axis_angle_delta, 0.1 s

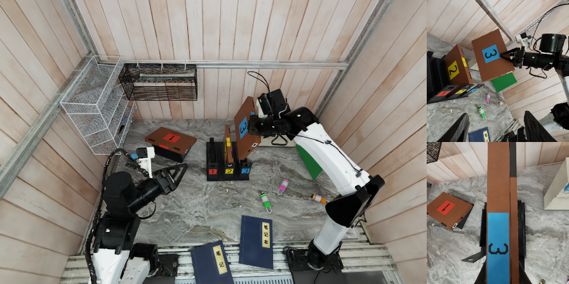R 412 -87 311, 61 25 -76, 4 -96 -28, 22. L 216 175 345, 68 -72 -12, -39 -49 78, 61. Camera -106 90 878, 62 -3 -78, -4 -100 1

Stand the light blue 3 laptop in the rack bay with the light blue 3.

right position: 2.7 -0.4 0.9; rotation: -0.82 -0.53 -0.21 9.6; gripper: 0.0
left position: -0.1 1.6 -5.1; rotation: 0.76 0.63 0.14 12.6; gripper: 6.0
